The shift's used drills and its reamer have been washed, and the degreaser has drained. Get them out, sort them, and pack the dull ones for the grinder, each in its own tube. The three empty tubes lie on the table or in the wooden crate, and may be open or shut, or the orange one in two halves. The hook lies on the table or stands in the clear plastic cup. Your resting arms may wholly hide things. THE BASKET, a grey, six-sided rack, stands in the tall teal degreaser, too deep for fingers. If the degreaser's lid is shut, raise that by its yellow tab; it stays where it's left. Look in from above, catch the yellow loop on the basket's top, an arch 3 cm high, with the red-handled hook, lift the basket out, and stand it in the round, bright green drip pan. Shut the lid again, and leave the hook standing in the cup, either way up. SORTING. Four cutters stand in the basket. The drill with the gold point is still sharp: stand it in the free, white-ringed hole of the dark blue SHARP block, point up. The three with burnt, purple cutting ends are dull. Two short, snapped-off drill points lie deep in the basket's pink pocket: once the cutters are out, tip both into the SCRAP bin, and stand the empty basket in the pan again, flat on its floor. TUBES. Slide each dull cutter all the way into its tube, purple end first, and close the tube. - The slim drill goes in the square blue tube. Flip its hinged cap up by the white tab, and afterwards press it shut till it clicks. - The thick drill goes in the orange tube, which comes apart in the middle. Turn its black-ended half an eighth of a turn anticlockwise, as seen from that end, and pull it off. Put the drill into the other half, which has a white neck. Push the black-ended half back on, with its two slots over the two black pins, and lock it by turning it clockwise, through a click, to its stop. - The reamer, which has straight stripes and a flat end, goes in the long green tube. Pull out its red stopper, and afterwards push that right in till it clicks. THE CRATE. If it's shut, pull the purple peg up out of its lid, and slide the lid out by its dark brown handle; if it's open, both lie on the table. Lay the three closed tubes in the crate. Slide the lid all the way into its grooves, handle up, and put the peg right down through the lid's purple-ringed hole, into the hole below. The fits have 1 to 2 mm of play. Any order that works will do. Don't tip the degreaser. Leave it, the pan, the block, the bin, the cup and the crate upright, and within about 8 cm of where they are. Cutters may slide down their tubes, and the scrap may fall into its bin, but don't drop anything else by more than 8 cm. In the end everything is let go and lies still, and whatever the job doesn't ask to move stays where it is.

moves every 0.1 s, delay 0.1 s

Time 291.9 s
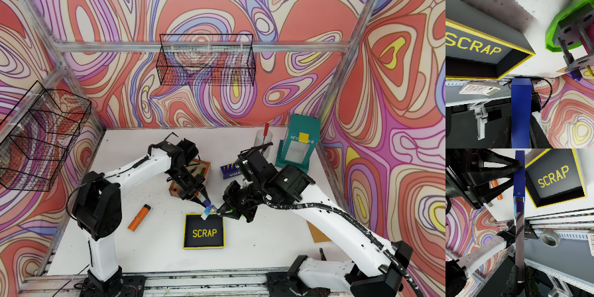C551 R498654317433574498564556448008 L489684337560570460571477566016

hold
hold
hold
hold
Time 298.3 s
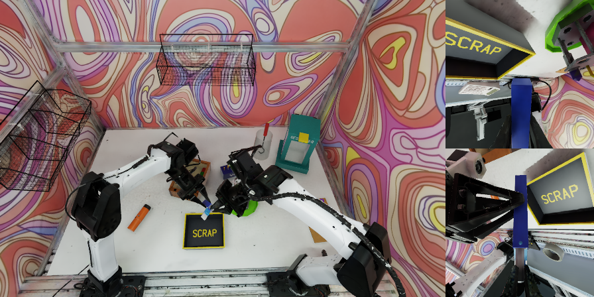C551 R494667326432573497564557448008 L489684337560570460571477566016

R500505502 L499502501
R500504502 L499502501
R500504502 L499502501
R500503502 L499502501
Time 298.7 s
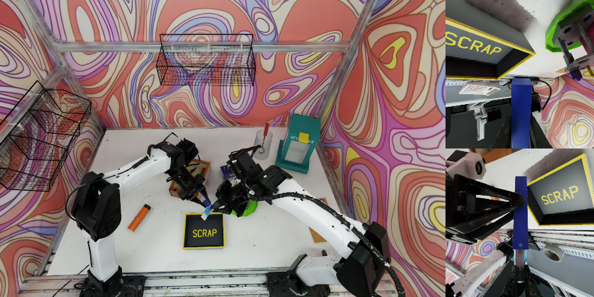C551 R493668326432574497564557448008 L489684337560570460571477566016

R501503501 L499502501
L499502501
L499502501
L499502501
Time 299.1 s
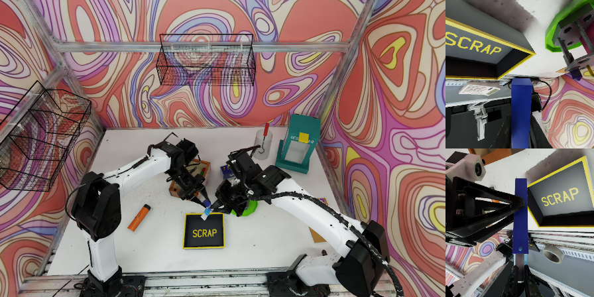C551 R493669327432574497564557449008 L489684337560570460571477566016

L499502501
R501500499499501500514 L499502501
R501500499499501500514 L499502501
R501499498499500500512 L499503501
R500495498 L495509501501501504490
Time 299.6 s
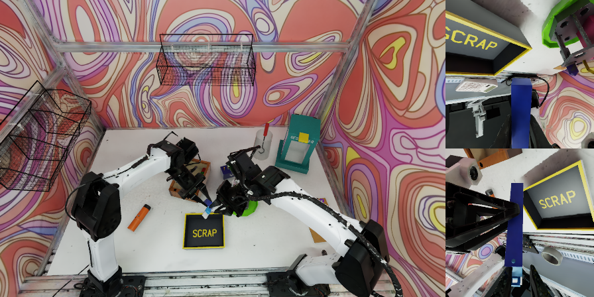C551 R494670327434575498565556448021 L490682337562568460570476567016

R500495498 L495509500501501503490
R500495498 L495509500501501503490
R505484491501501502500 L495509500501502503490
R512473484503503503500 L495508500501501503490
R511478481509508505500 L496508500501501503490
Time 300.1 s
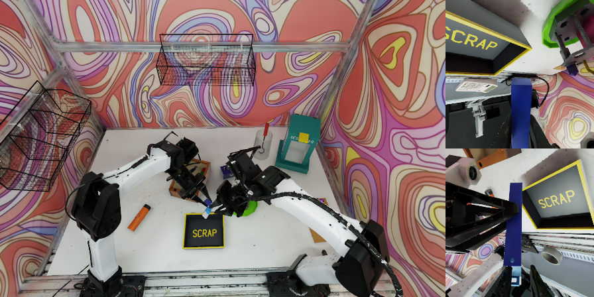C551 R495669326433575499564556448021 L490682337562568460570476567016

R506488481514512507500 L496508500501501503490
R502505484516515507500 L497507500
R498510494517519507500 L498506500
R495506502520522509500 L499504500
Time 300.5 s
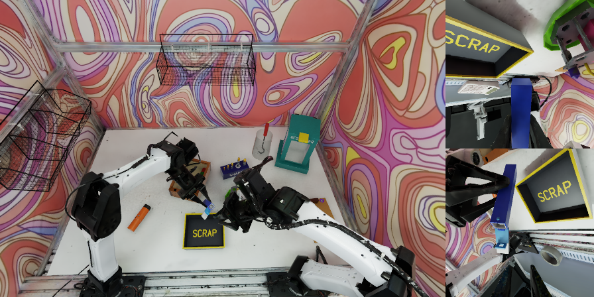C551 R498670315431571513558565452021 L489683338560570461571476566016

R493500506522523512500 L499503500
R494497508523524514484
R495495509523525514484
R494493511523526515493
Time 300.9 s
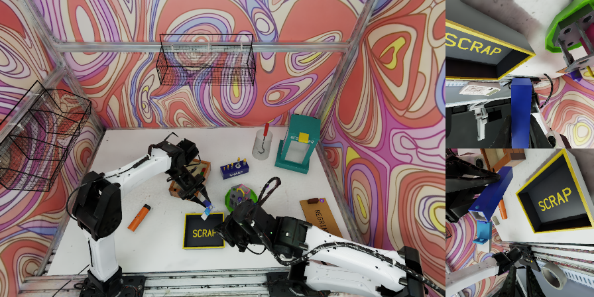C551 R496676311431563536549577460002 L489684337559570460572477566016

R493492512523527516500
R491491516522527517500
R489489518522527517500
R486488520521526517500
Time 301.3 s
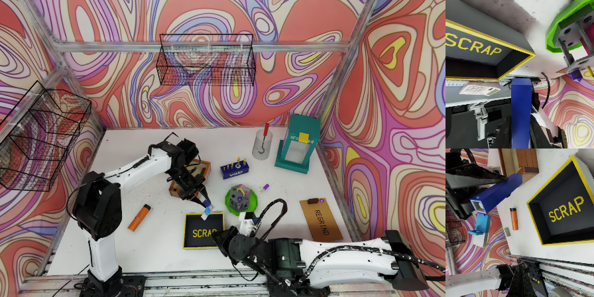C551 R492679311435545562535589472001 L489684337559570460572477566016

R486485519519523517500
R488482517516520517500
R493477513511514515500
R494479510510511513500
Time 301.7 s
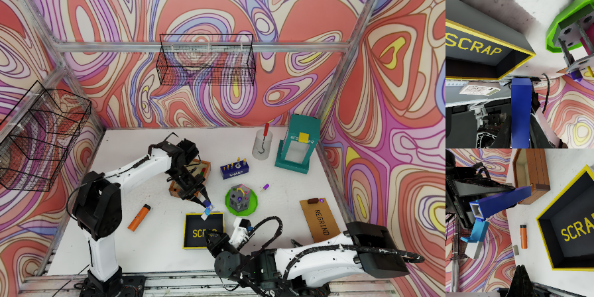C551 R488681314442532575526595480001 L489684337559570460572477566016

R496484507509509510500
R495492506509508507500
R495494504508508506500
R495493505508508507500
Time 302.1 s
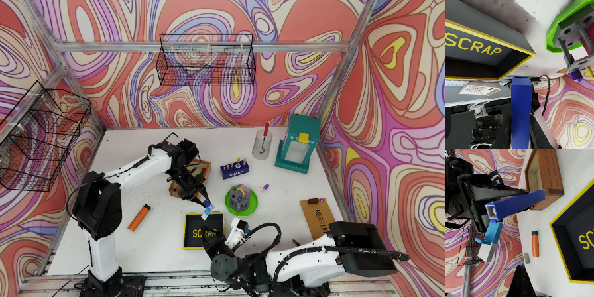C551 R485679316446522581519597486001 L489684337559570460572477566016

R495492504508507507500
R498491503506505506500
R500491502504504505500
R502491501503503504500
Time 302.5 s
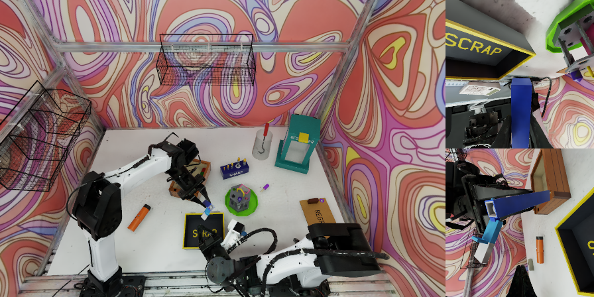C551 R483678317449515585514599491001 L489684337559570460572477566016

R502495500502502502500
R502497499
R502498499
hold
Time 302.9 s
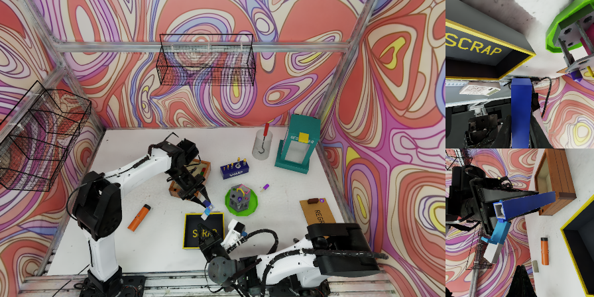C551 R483677316450514585513599492001 L489684337559570460572477566016

hold
hold
hold
hold
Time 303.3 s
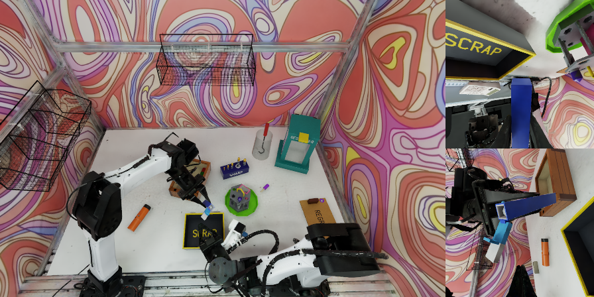C551 R484677317450513586513599492001 L489684337559570460572477566016

hold
R498500507500499500500
R495500515499498500500
R492501519
R490501520
R489500511500497500500
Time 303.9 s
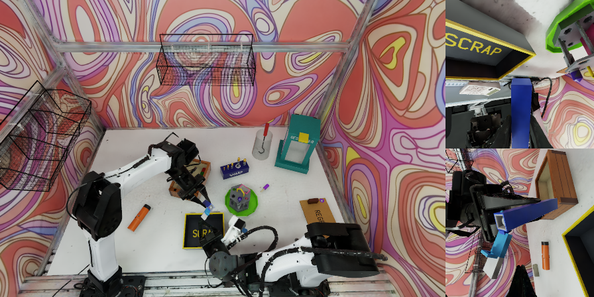C551 R484678321451514586514599492001 L489684337559570460572477566016

R490497505500497501500
R495487499500497503500
R500480497499498503500
R505475497499498503500
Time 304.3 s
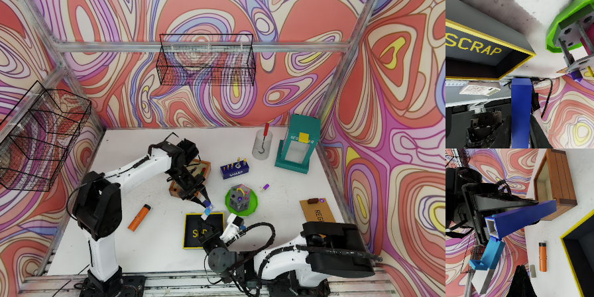C551 R484677322450514585514599492001 L489684337559570460572477566016

R509474499
R511478502
R512481504
R514483508
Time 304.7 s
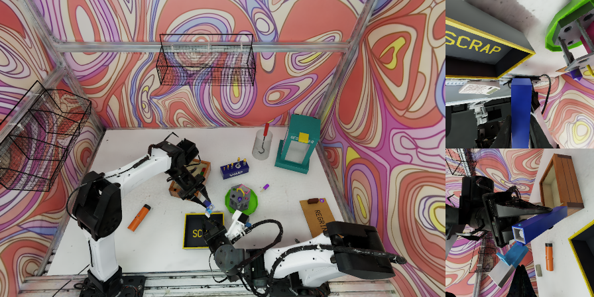C551 R487671321449513585512599492001 L489684337560569460571477566016

R515487511
R515494516
R513501517500499496500
R508506513500498496500
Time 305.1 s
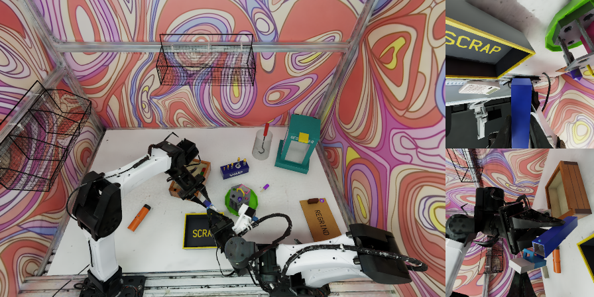C551 R492666326449512585510599492001 L489684337560569460571477566016

R504508511500498497500
R502507509500498498500
R501506509
R500504509
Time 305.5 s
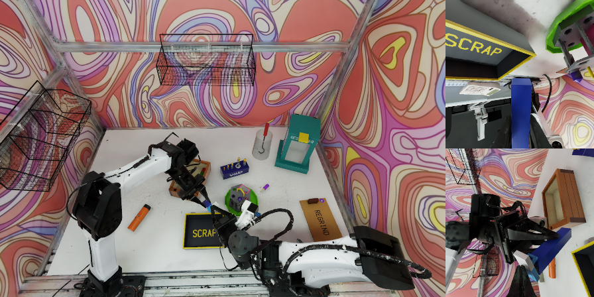C551 R494669329450514585513599492001 L489684337559570460572477566016

R498505508
R497506508
R497507507
R498505505 L502498498
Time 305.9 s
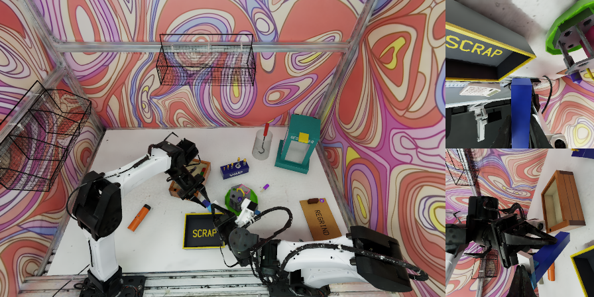C551 R494670331449513585513599492001 L488685338558571461571478566016

R499504503 L503497497
R499504503 L503496497
R499504503 L503496497
R499504503 L503496497
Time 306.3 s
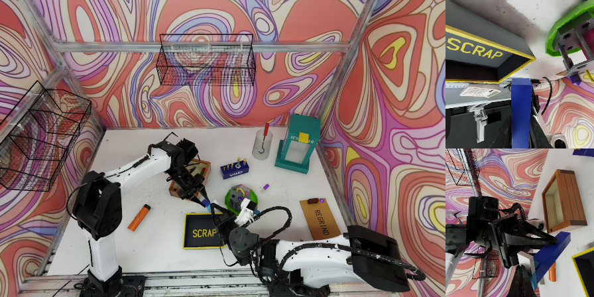C551 R493670331449512585512599493001 L488685338558571461571478566016

R500504503 L503497497
R500505502 L503497497
R500505501 L503497497
R500505501 L502497496
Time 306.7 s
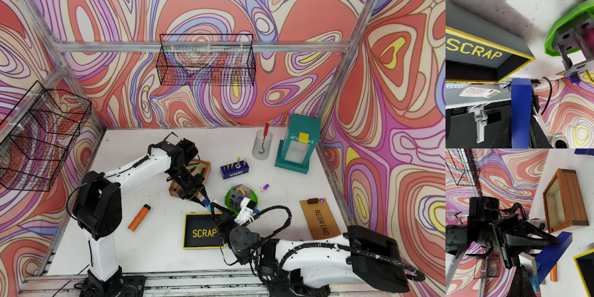C551 R493670331449512585511599493001 L488685339559571461571477566016

R500505500 L502497496
R500505500 L502497496
R500505500 L502497496
R500505500 L502497496
R507495490499500497527 L502497496
R514486479498500497527 L502497496
R517486474498500494515 L502496497
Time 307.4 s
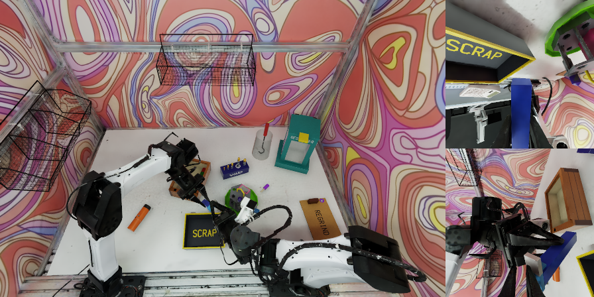C551 R495666328447512584511599493027 L490684336559569458572478565016

R523500482495501486500 L498497503
R525504492494503482500 L493501510503498502490
R528506498493503479500 L493503511504498503490
R529504499493503479500 L493505512505498503490
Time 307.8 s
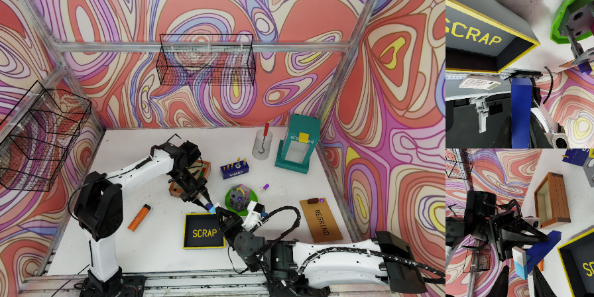C551 R501669325449526582529595488027 L491683334560566456572478566016

R529504500493503478500 L488495519510504507490
R529504500492502478500 L485485525515509511490
R526504501492501479500 L482488529519514512490
R525503503492501480500 L478505526518515515490
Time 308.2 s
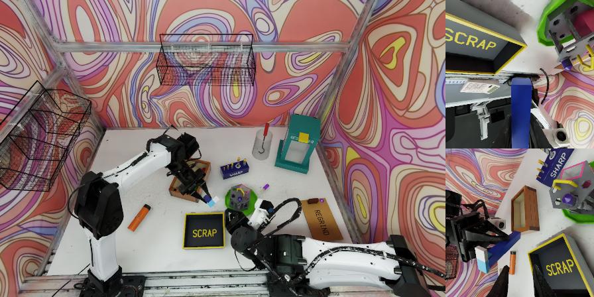C551 R511674326463547580556580478027 L489674343557575466576469557016

R521502505493500480500 L473525521515516518490
R517500507493499480500 L473533523516516519490
R512500510494498479500 L475531527518517517490
R508500512494497479500 L476528530520517516490
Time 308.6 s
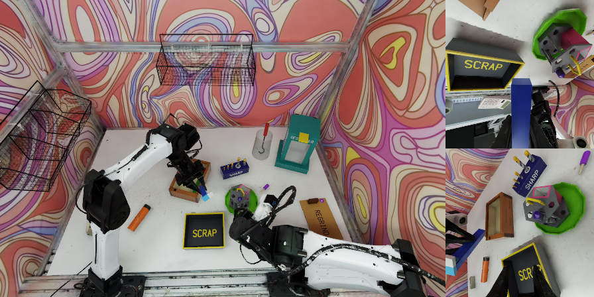C551 R517678328477561575572563470027 L484678348543585470586472543016

R504498515495497480500 L476526533520517516490
R501496518495497480500 L476527534520518517490
R498495521496497481500 L477527536520518518490
R496494524496497481500 L477527536520518518490
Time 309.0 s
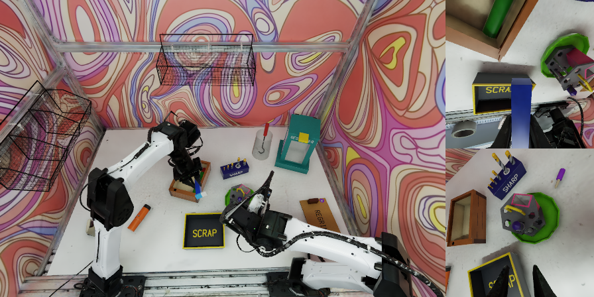C551 R520683333496574567586537465027 L478682356529594481594476525016

R495494526497497481500 L478526538520518518490
R494494527497497481500 L478525540520518518490
R494494528497497481500 L479524542519518519490
R494494529498497480500 L479524543519518520490
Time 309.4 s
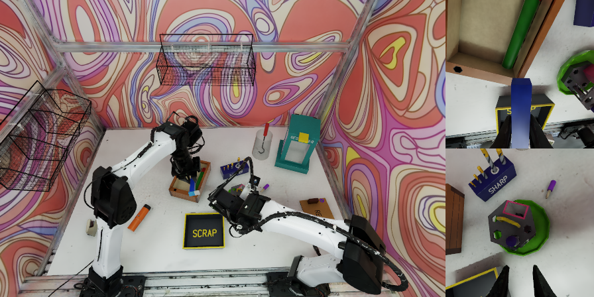C551 R520687341514579560593511464027 L473687364514599493599486506016

R495491521501498487500 L478523543519518521490
R497487513504498493500 L478523543518518522490
R499483507506499498500 L479522542517517521490
R497481508508500501500 L481521539515515520490
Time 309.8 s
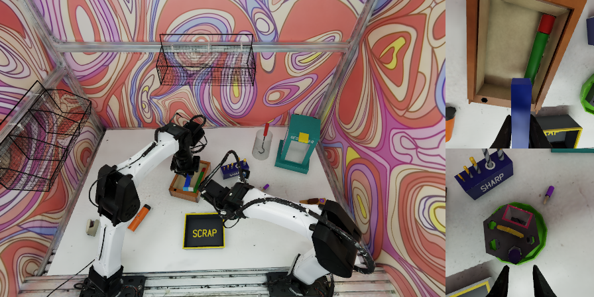C551 R519690344523581555594496466027 L467691374497600508599504487016

R496480509509500502500 L483518535513513518490
R495480510509500503500 L487514527510509514490
R495482509508500503500 L488514523508507513490
R495486506506500503500 L489514521508506512490
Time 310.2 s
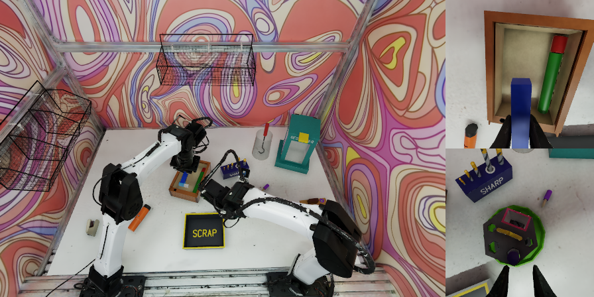C551 R519686346523578558594498466027 L465693379489598517597514479016

R496491503504500502500 L489515521507506512490
R497496501 L489516520506505512490
L489518518505505512490
L489518518505505512490
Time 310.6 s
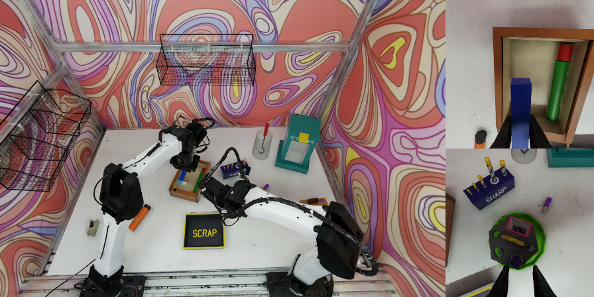C551 R519685347523576560594499466027 L463694381485597520595520475016

L490516518506504512490
L491514515505503510490
L492514512504502509490
L493514510503501507490
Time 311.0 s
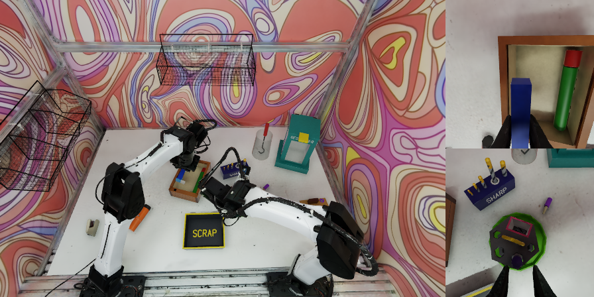C551 R519685347523576560594499466027 L462694384482595524593524473016

L494514509502501507490
L494514508502500507490
L494514507502500507490
L495512506502500505490
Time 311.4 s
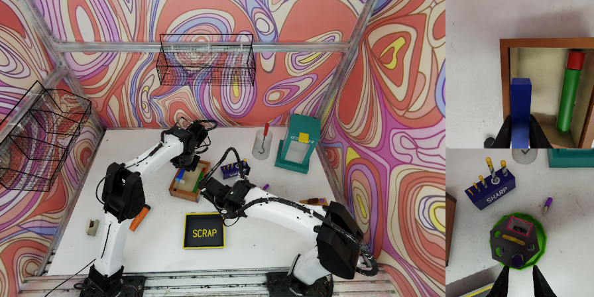C551 R519685347522576560594500466027 L461696385479594525592528473016

L497508504501500504490
L499502503
L500499502
L501497502
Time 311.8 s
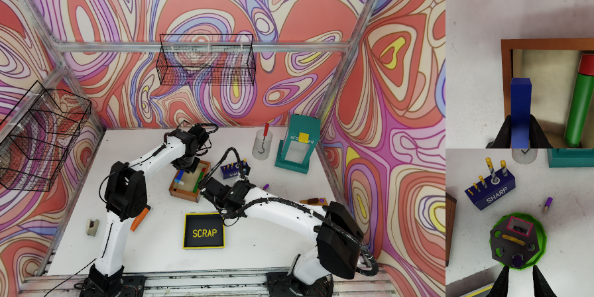C551 R519685347522576560594500466027 L460699385475594525591531473016

L502496501
L502496501
L502496501
L501496501
L501498500
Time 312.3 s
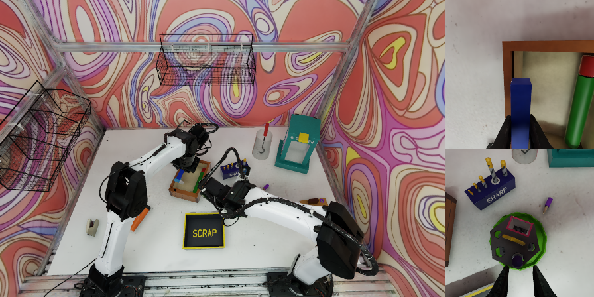C551 R519685347522576560594500466027 L461698386476593526591531473016

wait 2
L500512498
L500522498
L499524498
L499525497
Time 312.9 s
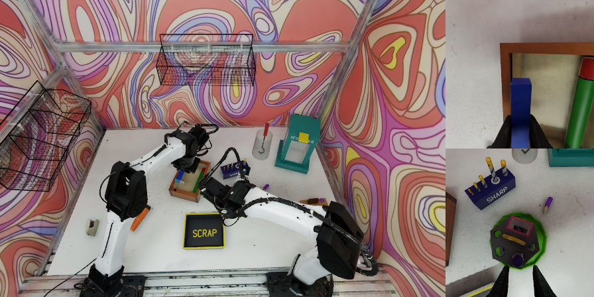C551 R519685346522577560594500466027 L460702386475594525591531473016

L501522500
L501523499
L501521499
L501517499
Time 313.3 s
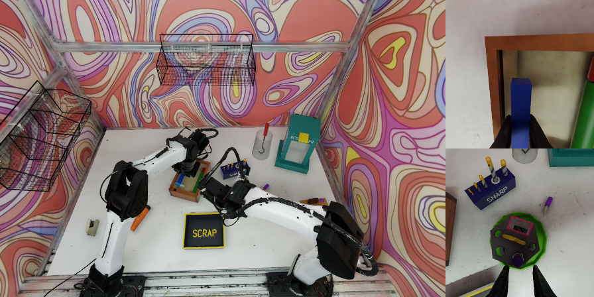C551 R519685346522577560594500466027 L460707386476593526591531473016

L500515499
L500516499
L499518498
L499520497
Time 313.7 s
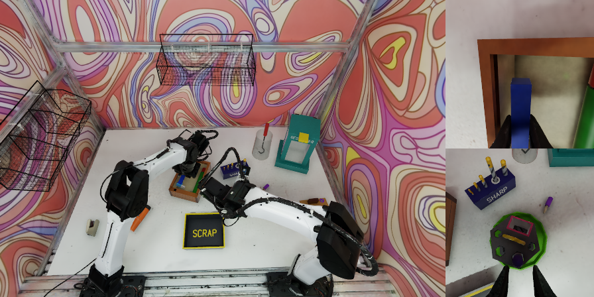C551 R519685346522577560594500466027 L461708386477593528591531474016

L498521496
L498518496
L499514496
L499511497
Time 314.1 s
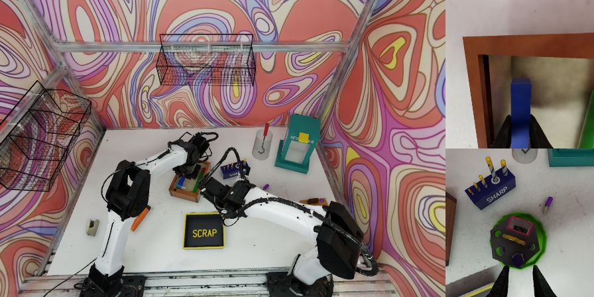C551 R519685346522577560594500466027 L461711386476593527591531474016

L499510496
L498510496
L498510496
L498509496
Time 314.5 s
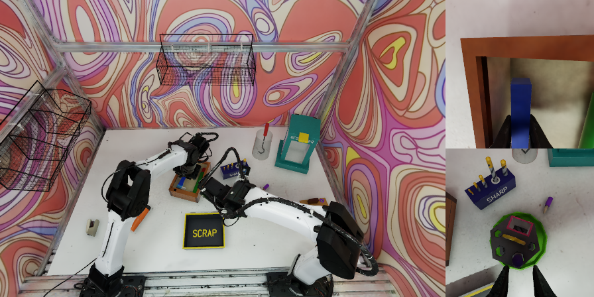C551 R519685346522577560594500466027 L460712386476593527591531474016

L499507497
L500506497
L499505497
L499505497
L499505497
L499505497
L499505497
L499505497
L499505497
L499505497
L499505497
R500513503 L499505497499499500514
R499526506 L499505497499499500508
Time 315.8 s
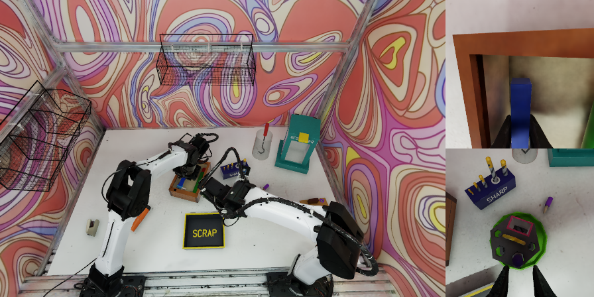C551 R519685347522577560594500466027 L460712386476593527591531473017

R499533506 L500489496499499500506
R500537503 L503466500
R500500500500500500500 L500500500500500500500
R500500500 L500500500
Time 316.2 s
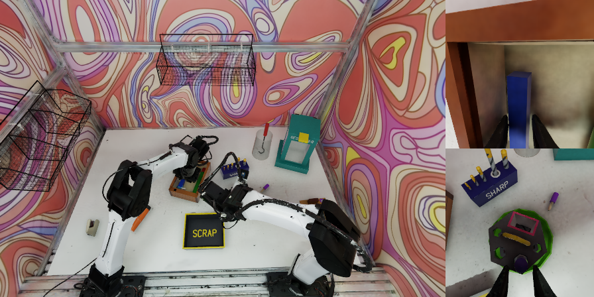C551 R518692347521577561594501466027 L460713384475594524591531472024

R501497500 L500503502
R503502500 L502497502
R504504500 L502498502
R504504500 L501498502
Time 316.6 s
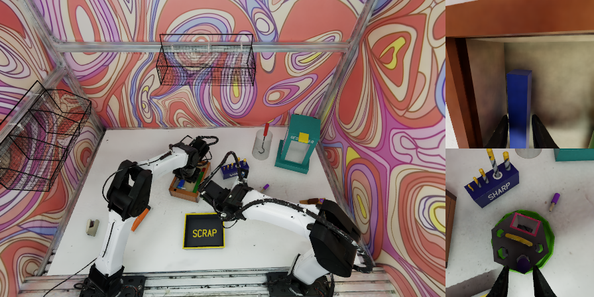C551 R517690347520576561594502466027 L460714384475594525591532472024

R507510501498501497500 L503491500
R509517502498501497500 L505483498
R508523501498501497500 L506468497
R507528501498500497500 L505454496
R505523501498500497500 L506453498
R503517502 L503447494503499497520
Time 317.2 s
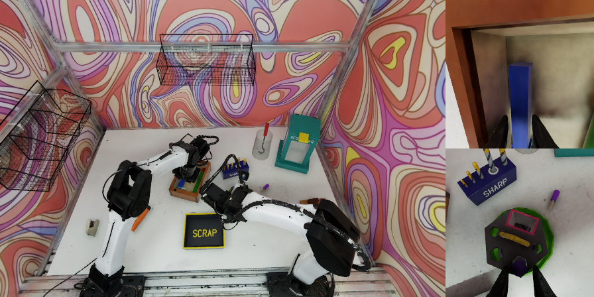C551 R518695347521577561594501466027 L460710383474594522590532471028

R503511502 L498443486503499497520
R504510502 L498447488504499497511
R505510501498500497500 L489448481506499496500
R505510500498500497500 L483457474506499496500
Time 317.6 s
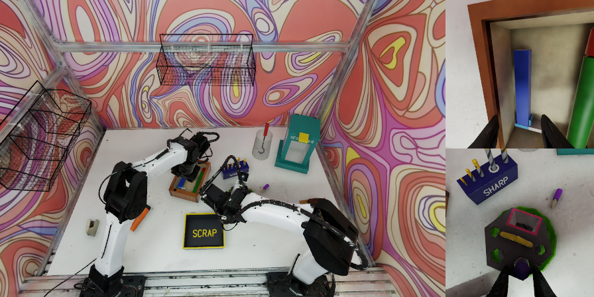C551 R518695348521576561594502466027 L460703379475594522590531470043

R505509500498500497500 L479463465505500496500
R503505499 L489466480506500495500
R502504500 L489469484508501493500
R502503499 L487475482508502491500
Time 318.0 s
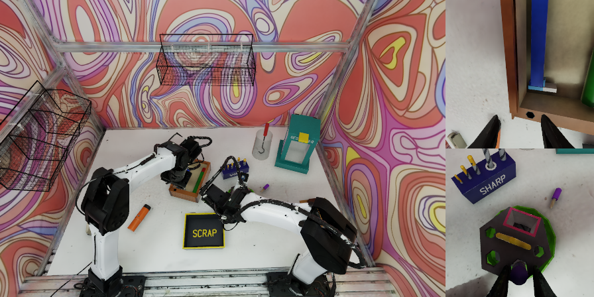C551 R519697348522577561594500466027 L453699368475595521590531470043

R502503499 L480478474507503491500
R502503499499500499495 L479479477508504489500
R502503499499501499495 L478482483509504487500
R502503499499500499490 L477489483509505487500
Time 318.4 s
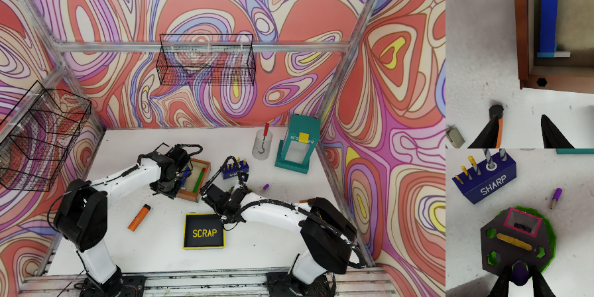C551 R518697348521576561594501466023 L443699356481596521591525468043

R503503498499500499490 L488488493508505489500
R503503498499500499490 L489489494509506489500
R503503497498500499492 L488490494509507488500
R503503497498500499495 L479494486509507487500
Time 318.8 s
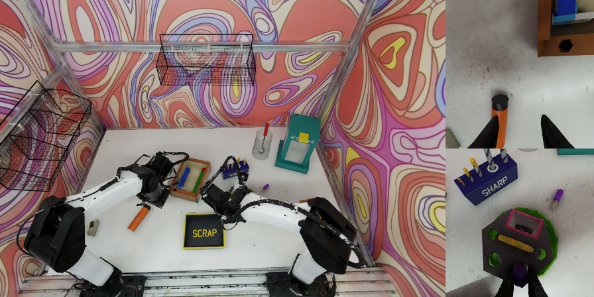C551 R518697348521576561594501466015 L436702349489597523592518465043

R503503497498500499495 L486489492508506489500
R503503497498500499505 L488489494509507489500
R503503497 L487492494509508488500
R503503497 L482496487508508488500
